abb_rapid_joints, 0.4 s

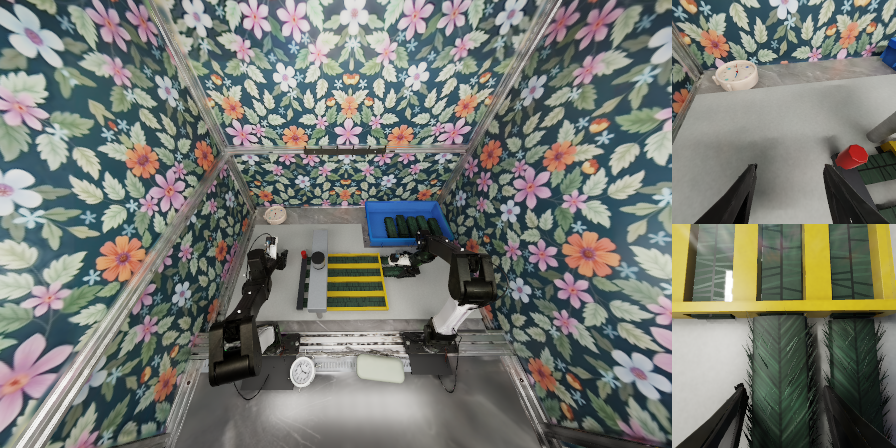R joints -3 100 62 -53 -32 -94, 291 -234 47, -2 52 -86, 100 1 -2, 61. L joints 10 64 24 15 19 7, 346 316 134, 88 -15 -45, -16 -99 1, 55. Camera -119 63 898, 63 0 -77, -1 -100 0
T_ROB_R: MoveAbsJ [-2.9,100.3,61.6,-52.5,-32.4,-93.9], vmax, fine, tool0;
T_ROB_R: g_MoveTo 60.6;
T_ROB_L: MoveAbsJ [10.5,64.2,23.6,15.1,18.6,7.1], vmax, fine, tool0;
T_ROB_L: g_MoveTo 55.3;

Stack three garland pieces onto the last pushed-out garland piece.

T_ROB_R: MoveAbsJ [-3.2,101.7,59.7,-49.0,-32.9,-94.1], vmax, fine, tool0;
T_ROB_R: g_MoveTo 61.4;
T_ROB_L: g_MoveTo 56.2;
